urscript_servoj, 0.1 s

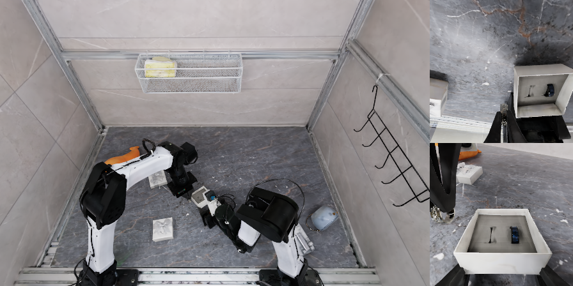R joints 52 114 20 69 14 7, 273 -20 25, 73 55 -40, 60 -80 -1, 69. L joints -35 117 91 -68 17 -69, 279 52 77, -22 -21 -95, 58 -82 4, 8. Camera -129 -57 880, 65 0 -76, 0 -100 0
servoj([0.9120, 1.9833, 0.3570, 1.1986, 0.2391, 0.1306]) # right
rq_move(70) # right
servoj([-0.6128, 2.0404, 1.5834, -1.1862, 0.3014, -1.2035]) # left
rq_move(234) # left

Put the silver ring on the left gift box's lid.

servoj([0.9086, 1.9886, 0.3556, 1.2009, 0.2391, 0.1298]) # right
rq_move(77) # right
servoj([-0.5612, 1.8197, 1.2913, -0.9632, 0.3044, -1.0952]) # left
rq_move(246) # left
